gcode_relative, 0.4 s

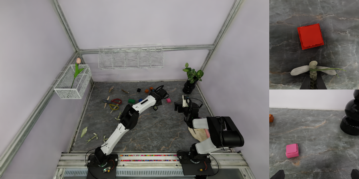R 383 -311 92, 93 1 -38, 2 -100 1, 94. L 434 -104 27, 47 -6 -88, 7 -99 11, 10. Camera -131 63 880, 66 1 -75, -3 -100 -4

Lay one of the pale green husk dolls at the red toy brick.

T2 G91 G1 X-0.7 Y-0.3 Z0.4 A0.0 B0.1 C0.1 S4.3
